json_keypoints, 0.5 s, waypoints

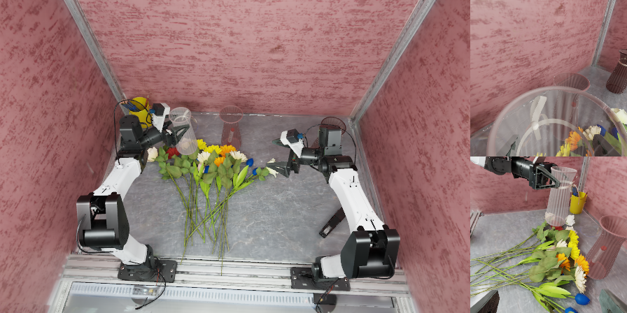R 337 -117 287, 24 93 -28, 97 -24 3, 92. L 460 213 283, 69 -71 -13, -71 -70 5, 66. Camera -131 -8 988, 54 2 -84, 5 -100 1
{"right": {"points": [308.4, -228.9, 321.3, 282.8, -103.9, 285.7, 391.4, -130.9, 288.9]}, "left": {"points": [377.2, 298.8, 298.1, 429.6, 183.4, 285.0, 490.6, 243.5, 280.4]}}

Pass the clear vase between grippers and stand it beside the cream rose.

{"right": {"points": [309.8, -233.7, 309.6, 288.4, -108.4, 272.4, 395.9, -141.1, 270.1]}, "left": {"points": [416.0, 391.9, 303.6, 524.3, 336.3, 293.8, 537.2, 379.9, 293.8]}}
